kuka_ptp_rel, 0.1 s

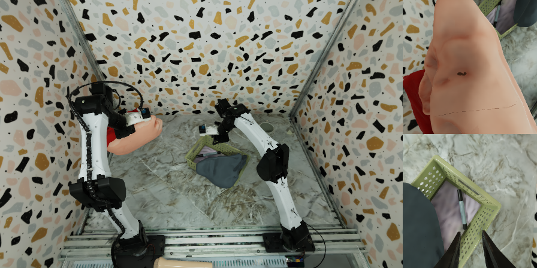R joints 27 139 143 -77 -17 -64, 442 -17 138, 10 38 -92, 99 5 13, 36. L joints 11 102 126 -91 19 79, 371 324 309, 41 -25 -88, -88 -36 -31, 4. Camera -125 62 875, 64 -2 -77, -2 -100 0

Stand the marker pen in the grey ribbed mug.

R: PTP_REL {A1 0.34, A2 0.86, A3 1.64, A4 -0.51, A5 0.14, A6 -0.18}
R: GRIP(36.1)
L: GRIP(0.0)
